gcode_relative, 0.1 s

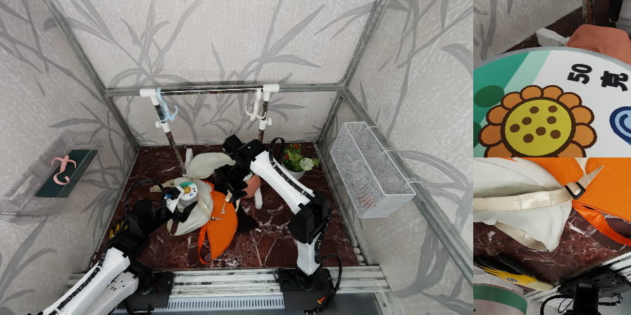R 269 -1 244, -10 49 -87, -80 -55 -22, 93. L 257 144 221, 75 -61 -26, -65 -74 -17, 76. Camera -116 -52 897, 65 0 -76, -2 -100 -1

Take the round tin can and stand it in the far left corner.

T1 G91 G1 X-0.2 Y0.2 Z0.4 A0.0 B0.0 C0.0 S92.9
T2 G91 G1 X6.3 Y11.7 Z-0.4 A-0.7 B0.3 C2.3 S35.1
